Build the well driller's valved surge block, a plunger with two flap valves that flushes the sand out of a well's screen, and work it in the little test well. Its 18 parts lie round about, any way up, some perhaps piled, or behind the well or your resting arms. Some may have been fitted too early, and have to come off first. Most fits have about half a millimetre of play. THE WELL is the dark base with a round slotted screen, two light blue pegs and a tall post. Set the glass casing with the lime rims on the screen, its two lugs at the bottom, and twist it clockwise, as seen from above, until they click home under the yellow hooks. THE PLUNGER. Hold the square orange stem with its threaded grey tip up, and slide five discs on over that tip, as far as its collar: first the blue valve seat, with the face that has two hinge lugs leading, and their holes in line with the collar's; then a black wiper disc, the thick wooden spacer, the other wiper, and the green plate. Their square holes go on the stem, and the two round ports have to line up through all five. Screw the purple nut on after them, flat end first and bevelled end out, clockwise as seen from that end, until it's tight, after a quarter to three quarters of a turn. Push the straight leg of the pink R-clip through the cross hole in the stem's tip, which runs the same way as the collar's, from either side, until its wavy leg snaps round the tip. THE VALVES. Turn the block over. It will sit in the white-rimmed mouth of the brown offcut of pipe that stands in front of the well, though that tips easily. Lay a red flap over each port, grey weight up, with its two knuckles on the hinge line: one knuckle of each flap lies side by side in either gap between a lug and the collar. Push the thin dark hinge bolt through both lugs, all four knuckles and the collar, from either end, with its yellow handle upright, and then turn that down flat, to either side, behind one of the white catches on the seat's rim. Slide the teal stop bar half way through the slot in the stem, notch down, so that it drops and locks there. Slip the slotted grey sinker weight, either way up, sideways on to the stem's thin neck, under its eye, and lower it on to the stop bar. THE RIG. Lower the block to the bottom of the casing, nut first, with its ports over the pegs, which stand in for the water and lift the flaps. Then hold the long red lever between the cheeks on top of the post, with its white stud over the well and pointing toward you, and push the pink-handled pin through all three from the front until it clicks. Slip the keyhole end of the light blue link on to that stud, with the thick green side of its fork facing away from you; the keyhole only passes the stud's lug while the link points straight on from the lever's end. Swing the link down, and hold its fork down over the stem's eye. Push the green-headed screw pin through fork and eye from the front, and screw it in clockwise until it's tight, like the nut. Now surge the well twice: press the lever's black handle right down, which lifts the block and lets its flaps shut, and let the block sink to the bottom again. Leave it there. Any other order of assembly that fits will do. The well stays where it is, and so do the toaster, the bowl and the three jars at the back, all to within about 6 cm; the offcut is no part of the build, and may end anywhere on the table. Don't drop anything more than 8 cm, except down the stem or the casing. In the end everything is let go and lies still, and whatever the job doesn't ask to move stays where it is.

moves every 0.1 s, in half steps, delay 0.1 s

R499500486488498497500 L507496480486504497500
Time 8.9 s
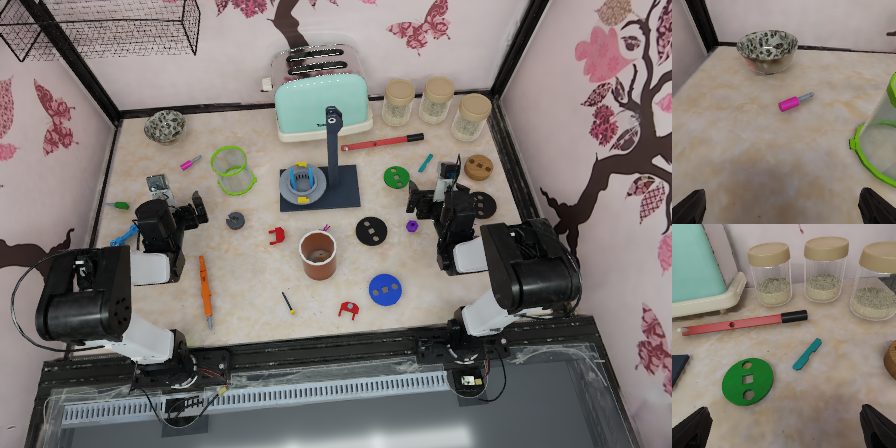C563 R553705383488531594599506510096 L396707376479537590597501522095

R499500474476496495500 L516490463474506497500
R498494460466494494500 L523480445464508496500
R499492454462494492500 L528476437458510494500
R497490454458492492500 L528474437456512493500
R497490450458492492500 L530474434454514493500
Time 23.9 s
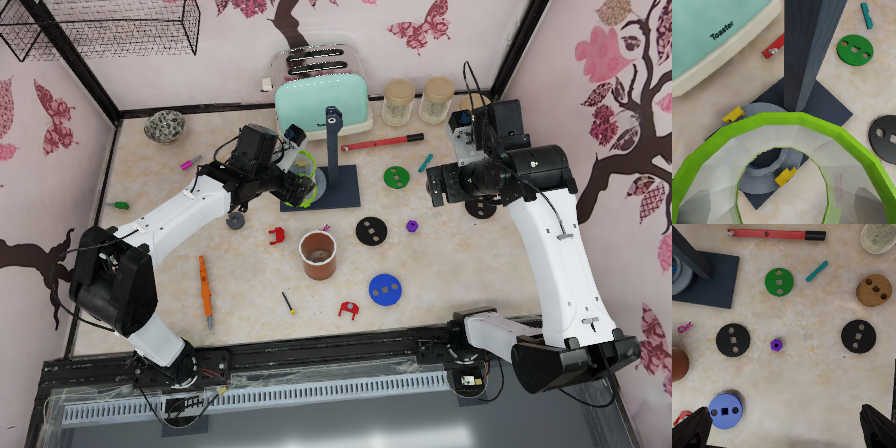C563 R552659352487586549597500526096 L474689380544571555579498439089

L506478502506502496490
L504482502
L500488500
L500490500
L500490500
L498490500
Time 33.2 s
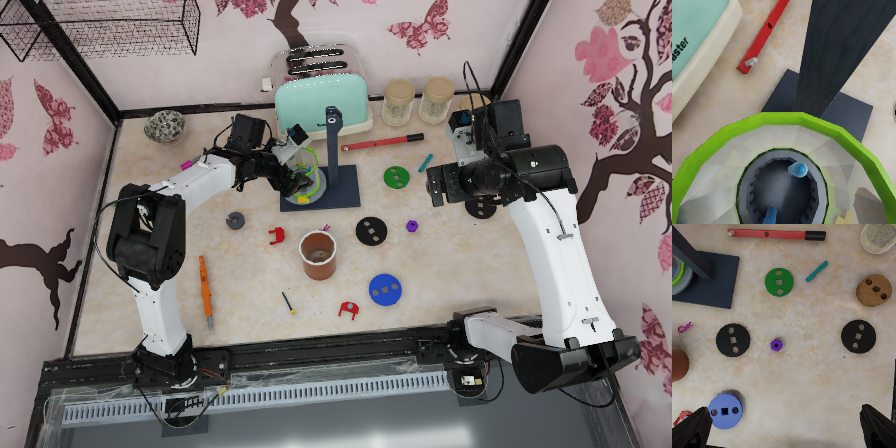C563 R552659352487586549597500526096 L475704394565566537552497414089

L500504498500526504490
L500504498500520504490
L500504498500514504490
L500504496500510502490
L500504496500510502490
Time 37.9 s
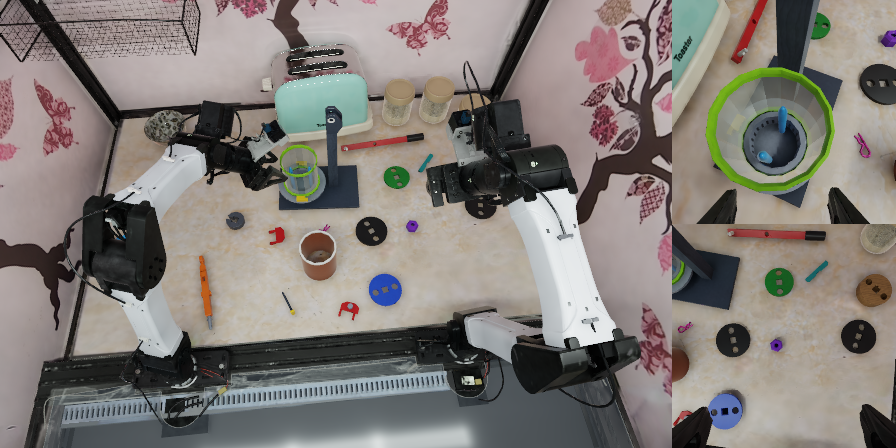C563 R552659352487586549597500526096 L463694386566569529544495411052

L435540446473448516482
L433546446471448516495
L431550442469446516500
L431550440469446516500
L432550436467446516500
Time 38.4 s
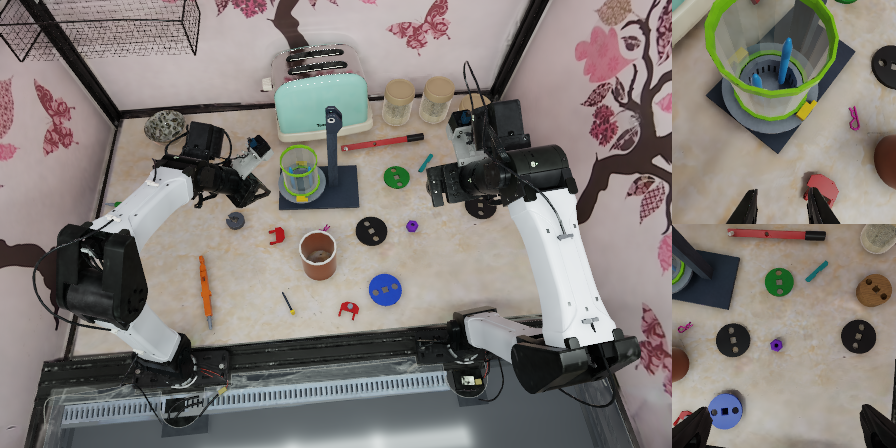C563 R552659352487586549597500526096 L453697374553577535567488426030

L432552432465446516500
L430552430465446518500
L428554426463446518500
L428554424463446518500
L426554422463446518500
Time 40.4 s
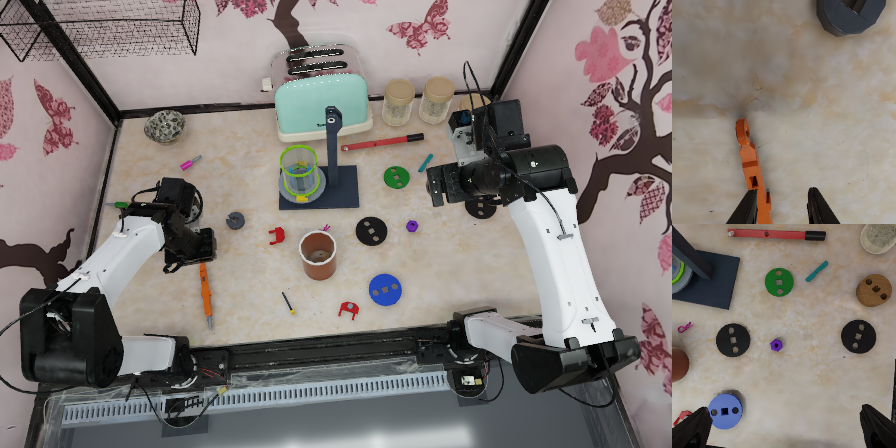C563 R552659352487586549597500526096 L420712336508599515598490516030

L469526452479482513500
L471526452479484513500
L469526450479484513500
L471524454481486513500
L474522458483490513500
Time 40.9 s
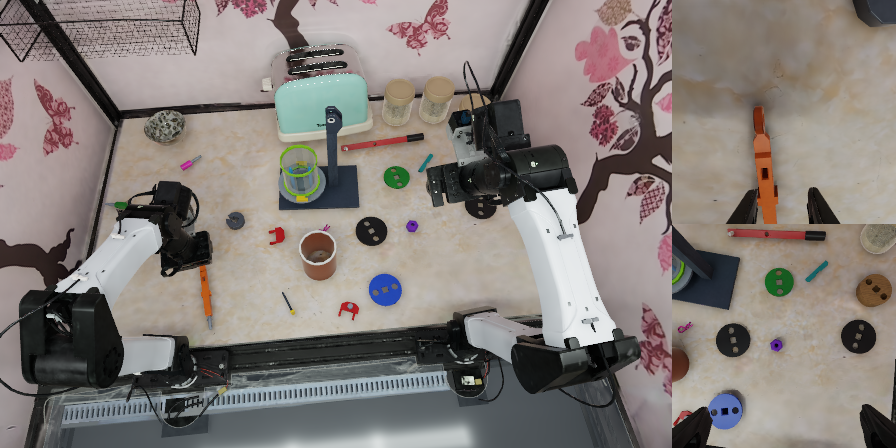C563 R552659352487586549597500526096 L417714334506599511597492524030

L480520463483492511500
L482518463485494511500
L482518465485494511500
L482518465485496511500
L486516471487496509500
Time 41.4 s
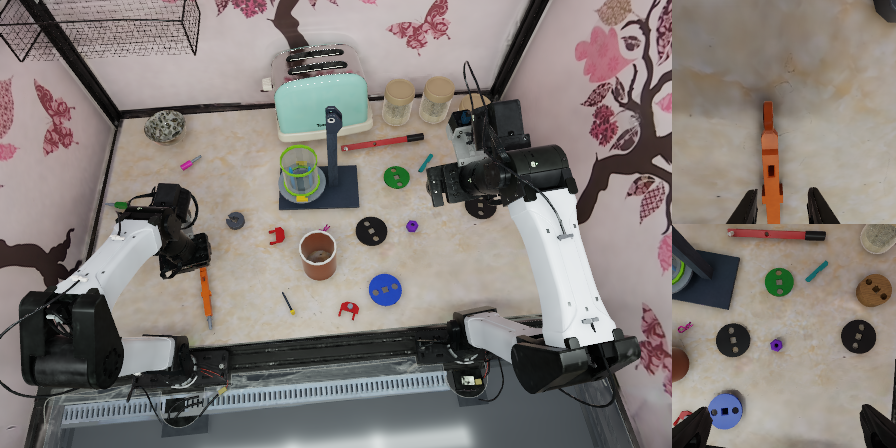C563 R552659352487586549597500526096 L416715331503600509596495527030

L489510481492498506500
L495506490494498504500
L498504496
hold
hold
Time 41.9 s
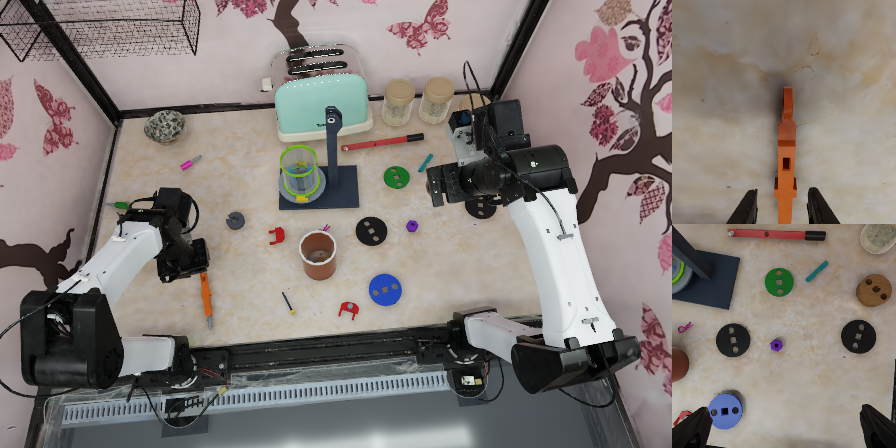C563 R552659352487586549597500526096 L414716329500600506596499528030

hold
hold
hold
hold
hold
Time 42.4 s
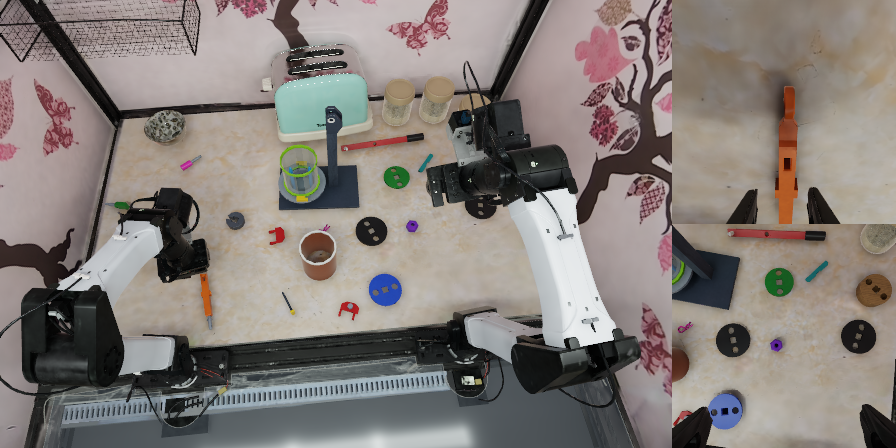C563 R552659352487586549597500526096 L414716329500600504596499529030

L501516510504502500500
L501532516
L501534514
L501534516
L501528520508502500500
L501530518508502500500
L501522514506502500500
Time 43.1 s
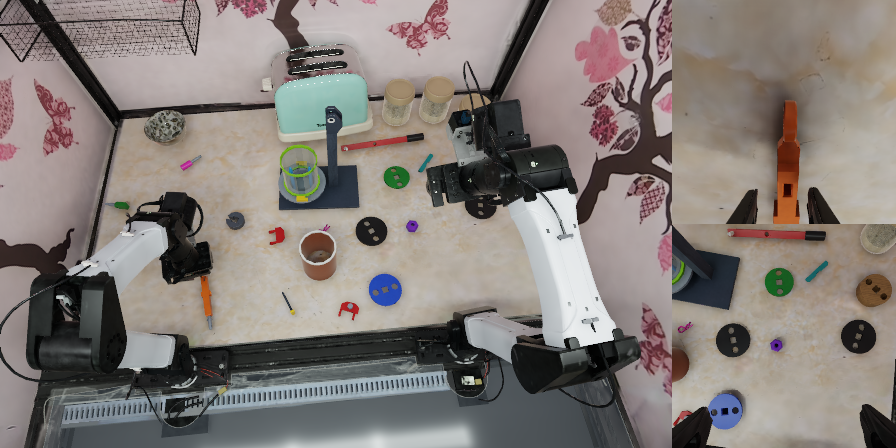C563 R552659352487586549597500526096 L414722329500600503596499529030

L501518512
L501516512
L500518506
L500520504
L500520504
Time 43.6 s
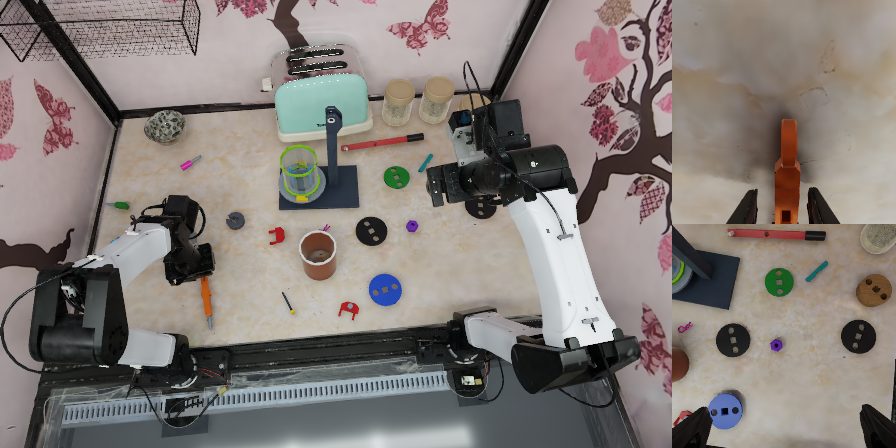C563 R552659352487586549597500526096 L414726330500600504596499529030

L500518504
L500512506
L500506506
L502502506
L502502504
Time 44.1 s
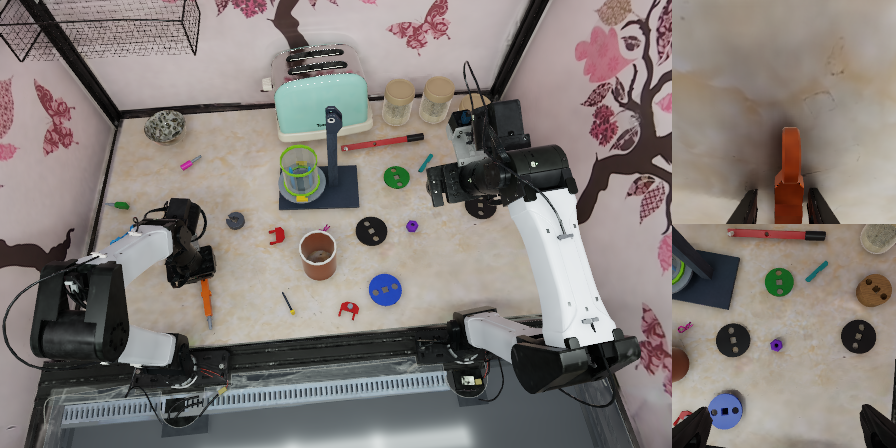C563 R552659352487586549597500526096 L414728330500600505596499529030

L500502504
hold
L500502502500500500470
L500502500498500500470
L500502498498500500487
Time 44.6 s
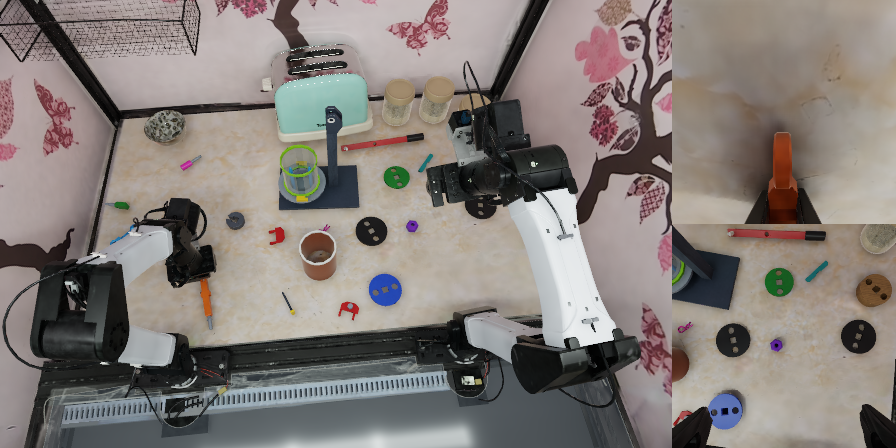C563 R552659352487586549597500526096 L414728331500600506596499529014

L500500500498500500486
L500500500498500500486
hold
hold
hold
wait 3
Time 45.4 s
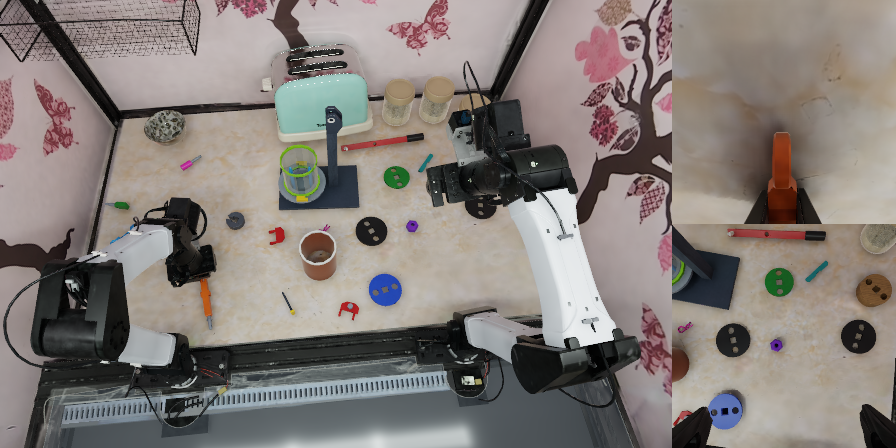C563 R552659352487586549597500526096 L414728331500600505596499529014

hold
R487524487494498498500 L500484496
R476548473488498495500 L500470492496500500490
R468570460482498493500 L501454490
R468576458480500493500 L501440490496500500490
R470574460482504495500 L503430488498500498490
R470574462484504495500 L503428486496498498490
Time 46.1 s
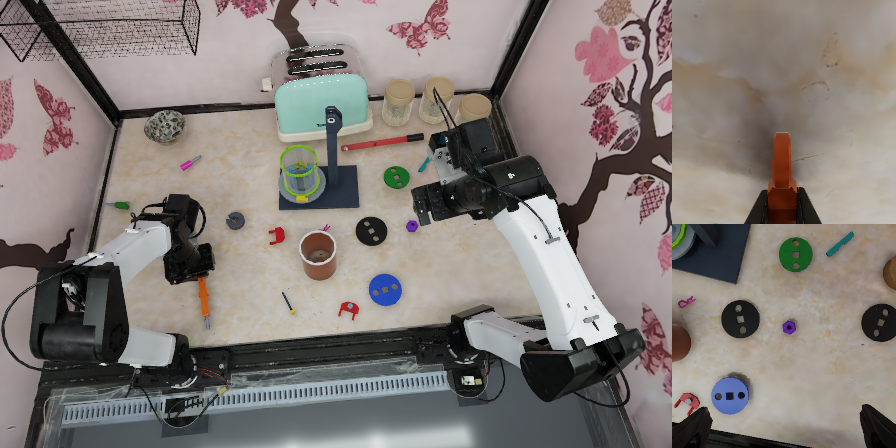C563 R545669346487591539595500531096 L414724330499600502596500529014

R481550475490506497500 L503446486
R479548477490506497500 L513460489496496494490
R475552475488506497500 L520468493495492490490
R466568462484502495500 L526468499497490486490
R478554471486504495500 L524472503499490488490
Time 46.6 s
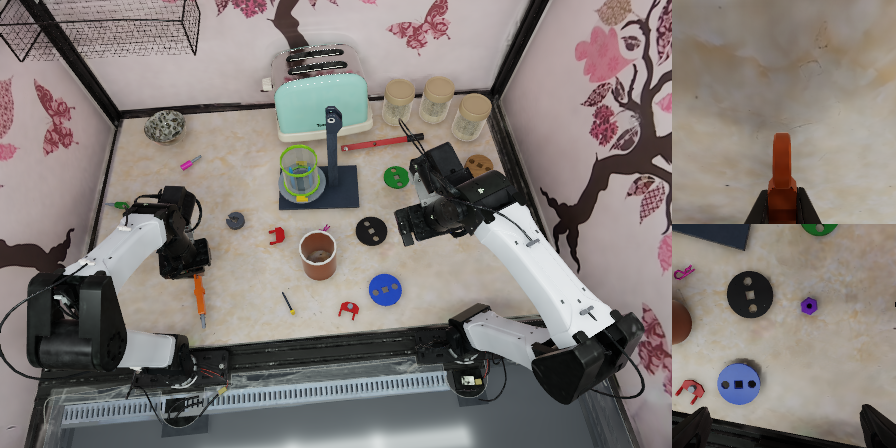C563 R539680339488595530594501533096 L415717329500600498595500530014

R478554473486506495500 L526476501497490486490
R476560473486506495500 L528478500495488486490
R468578462480502495500 L532474504495486484490
R478560471484504495500 L526476503497488486490
R476558473484504495500 L530478502493484484490
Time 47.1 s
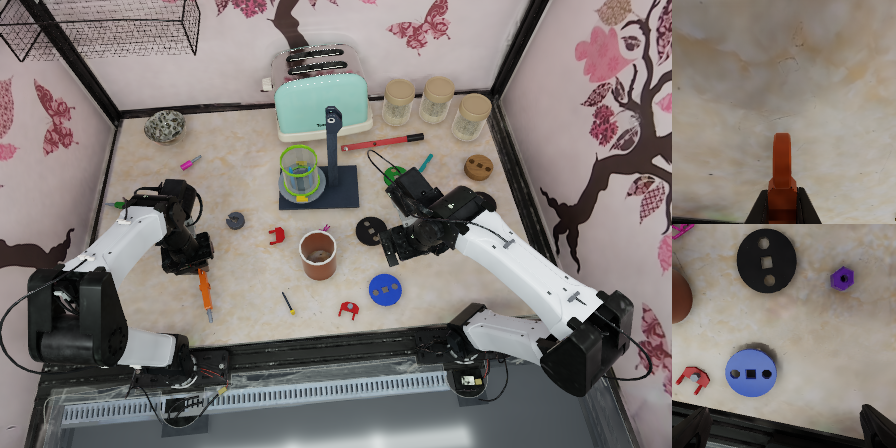C563 R533692332490597521594502535096 L419714330507600496594495535014

R470560468484504497500 L536478500489480481490
R462576456480502497500 L544478503485476477490
R474562464482502497500 L536480502489480481490
R478560463482504495500 L540478498487478479490
R480562459480504491500 L542476496485478477490
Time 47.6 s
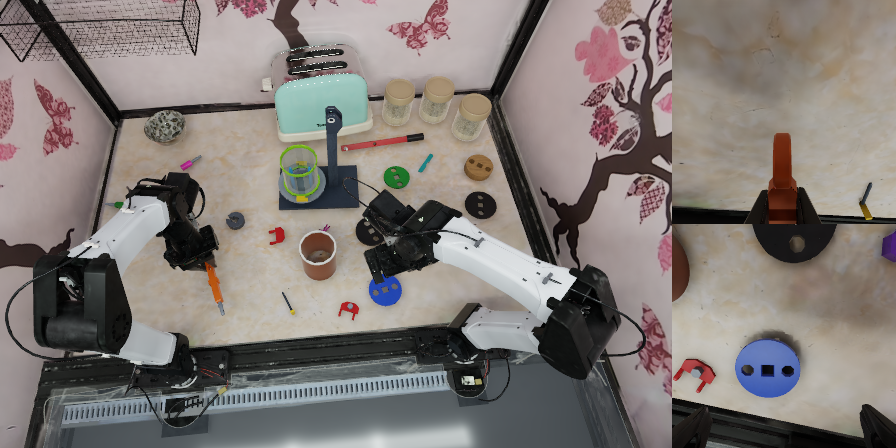C563 R527703326492599512593503536096 L424713331516598491589490545014

R481578445475502487500 L550474497481474475490
R491560455479502489500 L540478496487480479490
R497536474486504493500 L548476497483476475490
R503514488494506498500 L556472497478470471490
R507510490496504496500 L568468502472464464490
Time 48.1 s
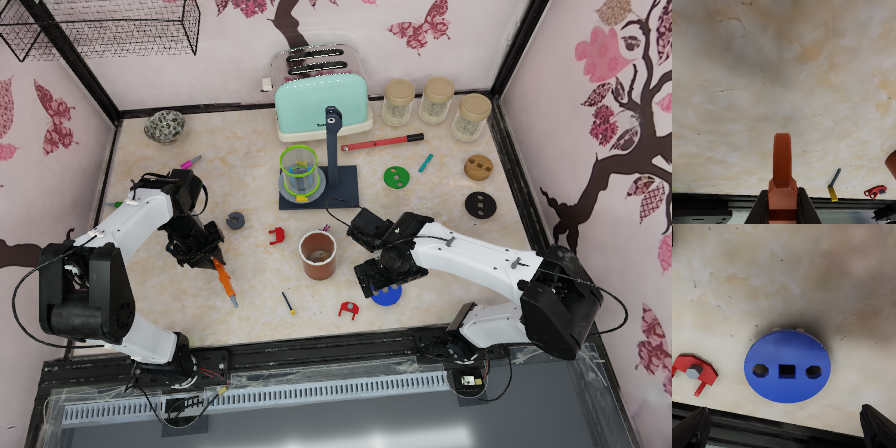C563 R524711320496600503593503537096 L430712331527595485582485555014

R509510488494502494500 L574466502470462460490
R511510487494502494500 L576464498468460460490
R513510487494502494500 L576460496466458458490
R511508489494500494500 L576460498466458458490
R506504494 L576458502466458458490
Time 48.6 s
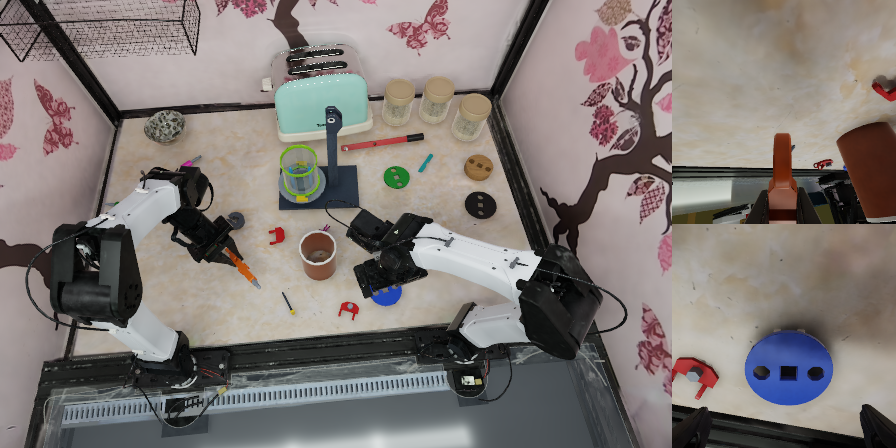C563 R524712320496600502594503535096 L442710332551583478563482576014

R504500496 L578458506468460456490
R502498498 L578458510470460456490
L577458512470460456490
L574462510470460456490
L556468505476470465490
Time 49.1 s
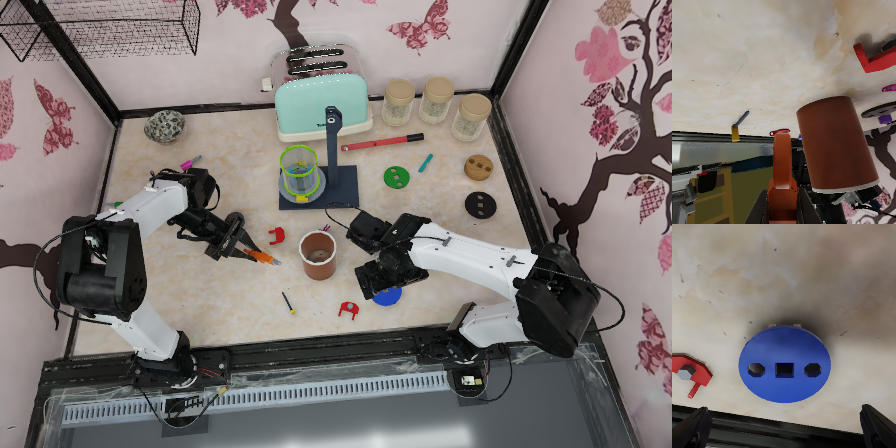C563 R525713319498600501594501535096 L453706334569569479543483589014

L550470507480474467490
R498498502 L545468511484476469490
R498498502 L546468509484478469490
R498498502 L538468506486482473490
R498498502 L532468504485482475490
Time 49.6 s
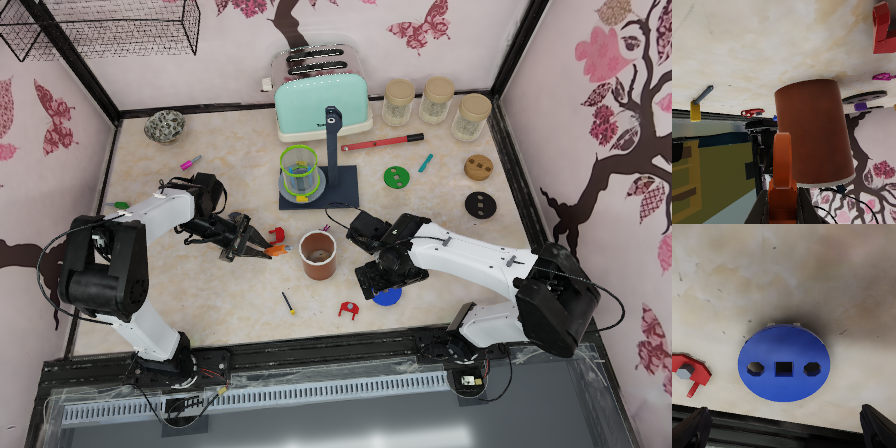C563 R525713319498600501594501535096 L461706335581557483528489595014

R498498502 L528470498483482479490
R498498502 L524470493483486481490
R498498502 L526466494485486483490
R498498502 L526462495485486483490
R498498502 L523464491487486483490
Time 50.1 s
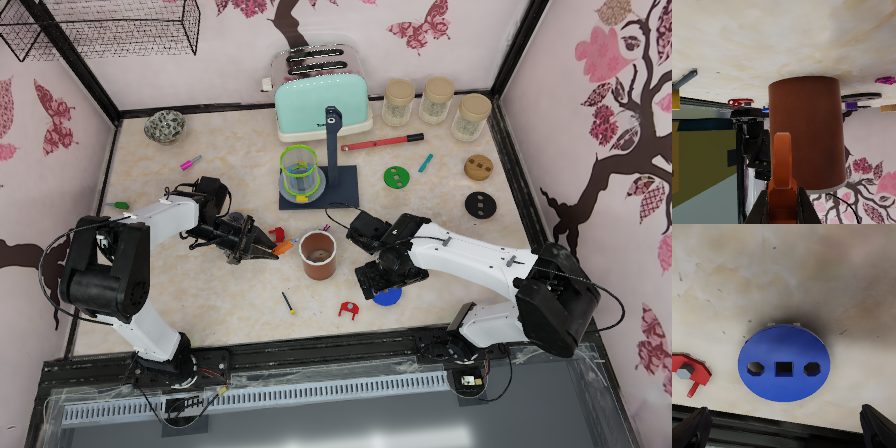C563 R525713319498600501594501535096 L465706335585551485519498598014

L518464495491490483490
R498498502 L512466497495494486490
R498498502 L510464499499496486490
L508466496499498488490
L508466494501498488490
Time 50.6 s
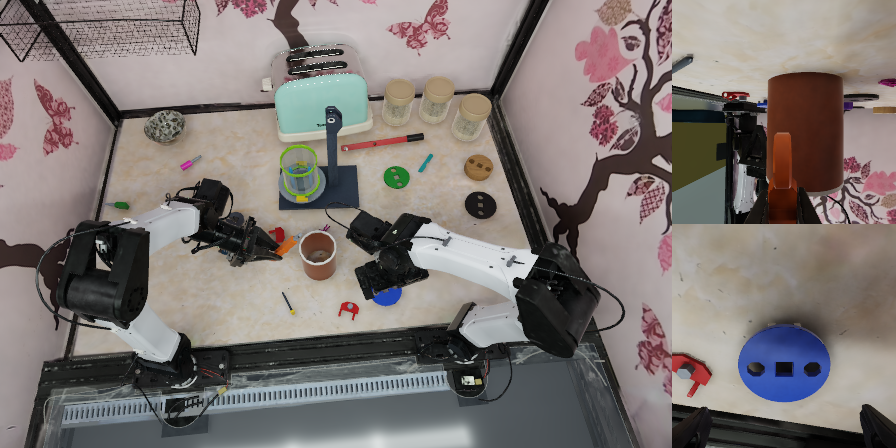C563 R525713319498600501594501535096 L466706335586549487514502599014

L508468492501500488490
L506472494501500490490
L506482496500500492490
L502492496
hold
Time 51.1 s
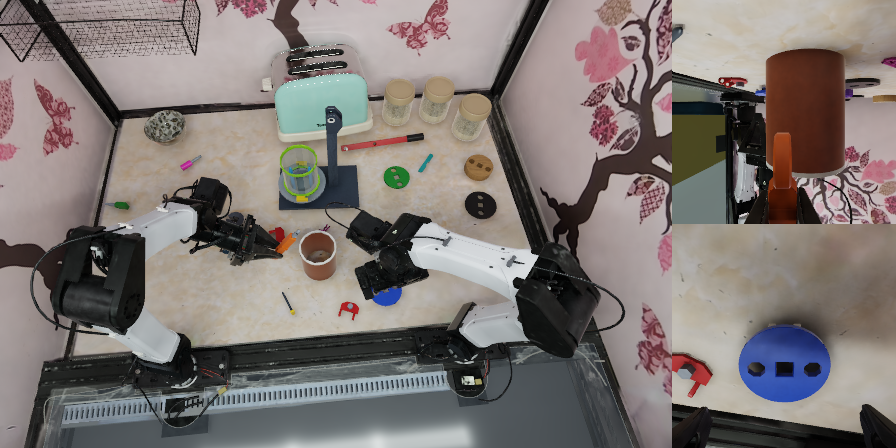C563 R525713319498600501594501535096 L467702334589545487514501599014

hold
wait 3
R498518504502502502500
R496536506
R498536504
R504546498
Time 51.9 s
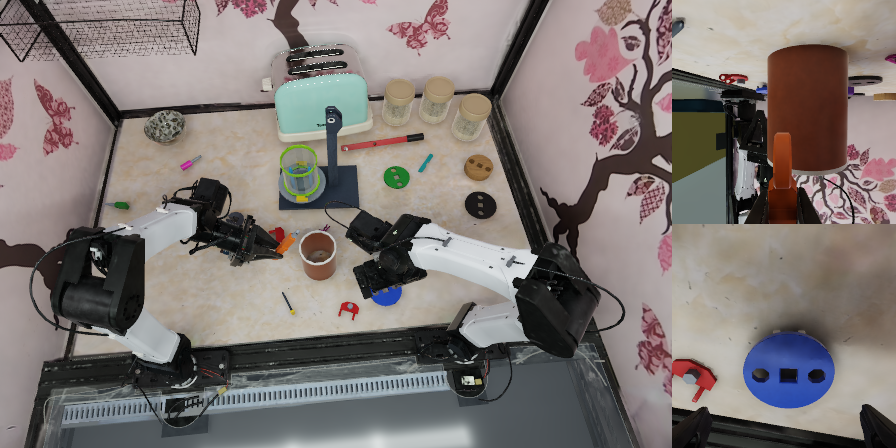C563 R523714320496600503593503535096 L467701334589544487514501599014

R506548498
R508550496
R510542495
R510536495
R512534495
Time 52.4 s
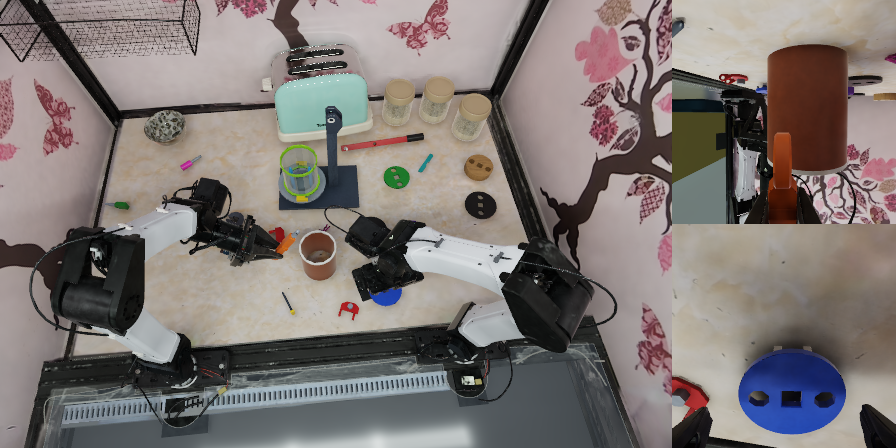C563 R523719321495600503593503535096 L467701334589544487514501599014

R514536493494502496500
R515538489494502494500
R515538489492500494500
R515534489494502494500
R515528491494502494500
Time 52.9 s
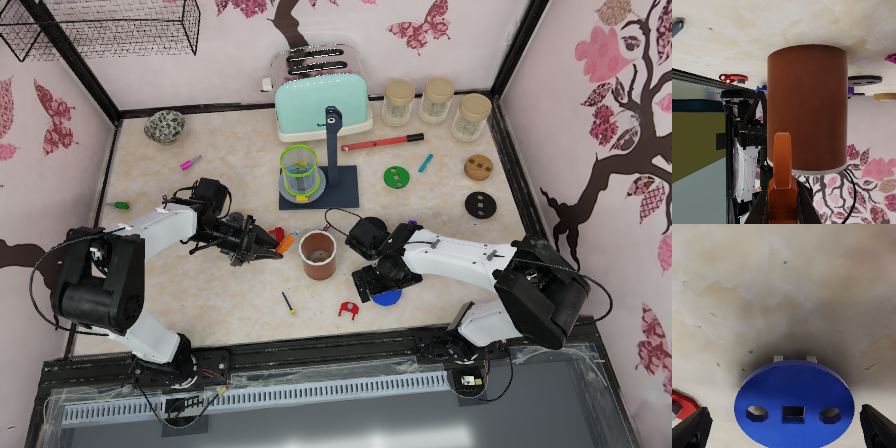C563 R523722321495600503593504536096 L467701334589544487514501599014

R517522491494502494500
R517520491494502494500
R517520489494502494500
R517520489494502494500
R515516491494502494500
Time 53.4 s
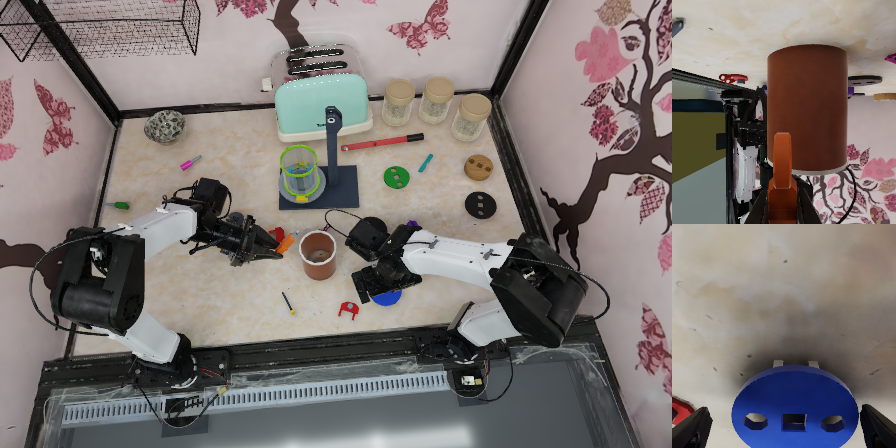C563 R523724320495600502593504536096 L467701334589544487514501599014

R510510495496502496460
R504504498498500498460
R502502498500500500460
R502500498500500500460
R502500498500500500460
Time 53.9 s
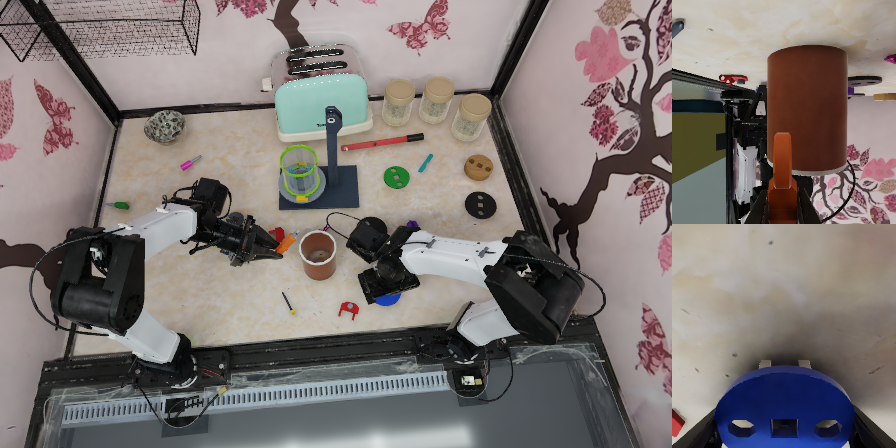C563 R524725319497600500594502535077 L467702334589544487514501599014

R502500498500500500460
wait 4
R506478496498500498490
R510454493496500496490
R498424496496504498490
R478396507500506504490
R449380519501514512490
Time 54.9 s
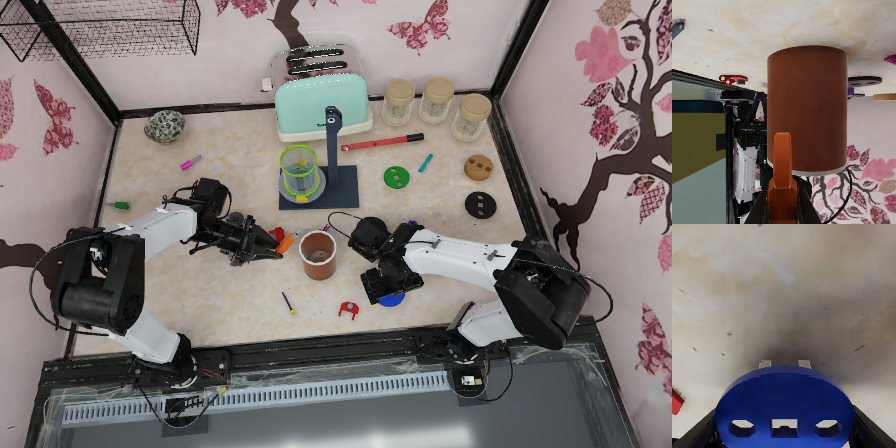C563 R524718319498600499594502534077 L467702334589544487514501599014

R437376520501522516490
R435374516499528518490
R433372512499530520490
R440372505495532520490
R444372501493532520490
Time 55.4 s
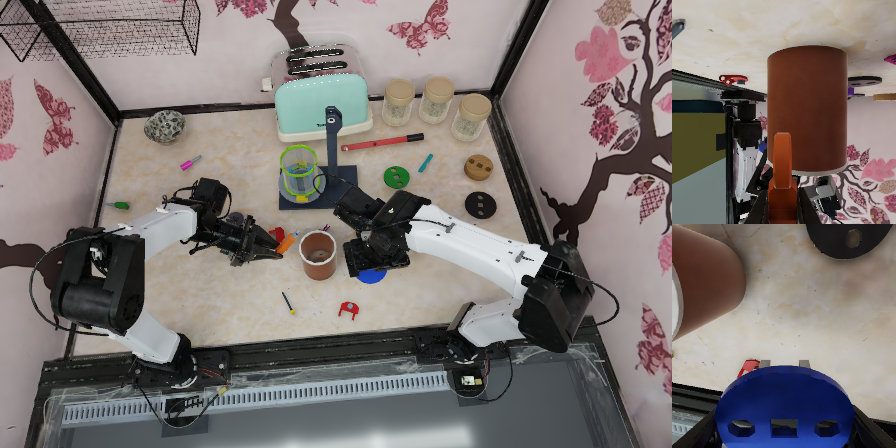C563 R512696325485599504596514523077 L467702334589544487514501599014

R442370499493534524490
R440366499494532528490
R424378506494532530490
R407390513492532530490
R405424519491528524490
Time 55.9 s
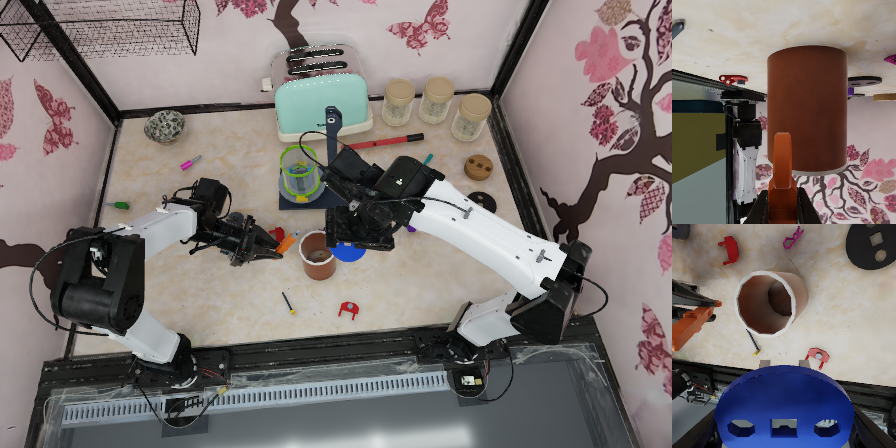C563 R499670328468594508595532505077 L467702334589544487514501599014

R415452519491522518490
R433470516493518514490
R445472513495514514490
R451470511499510514490
R457470510501508512490
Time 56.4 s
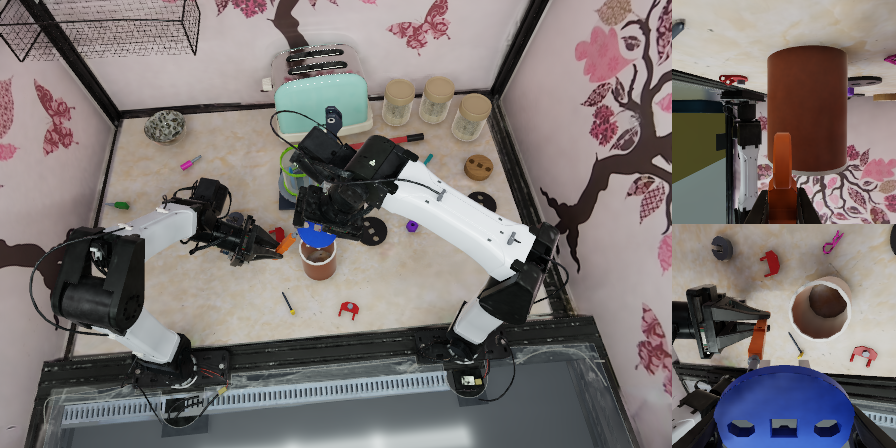C563 R486664331462592508592539492077 L467702334589544487514501599014

R463482508501504510490
R468492506501502510490
R470498506502502508490
R470502506504502508490
R472508504502502506490
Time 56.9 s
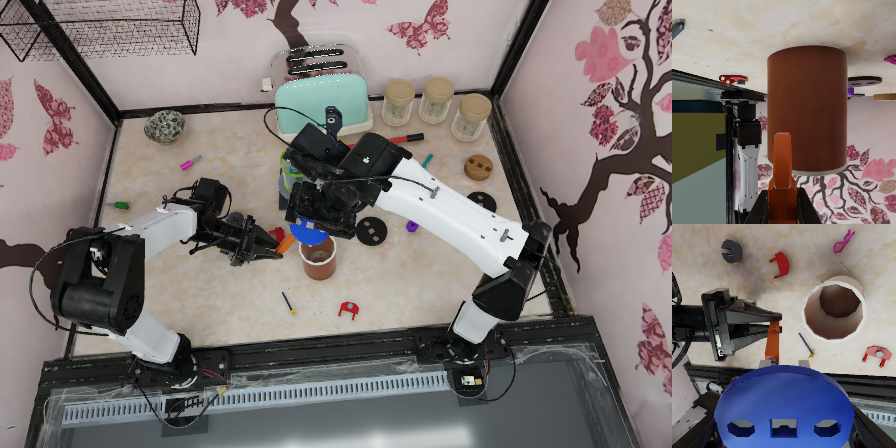C563 R483664332460591508591541490077 L467702334589544487514501599014

R472512504
R474504506502502506490
R476500507504500506490
R478496505504500506490
R480494503504500506490
